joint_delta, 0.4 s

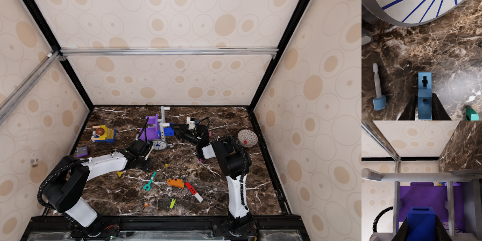R joints 21 121 56 65 -38 90, 448 -19 150, 50 86 0, -1 0 -100, 30. L joints -34 97 49 -20 -4 -9, 297 123 23, 35 -15 -92, -40 -92 0, 21. Camera -109 -58 888, 64 -1 -77, 0 -100 1

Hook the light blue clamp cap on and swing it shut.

R500500500500500500494 L500500500501500499491
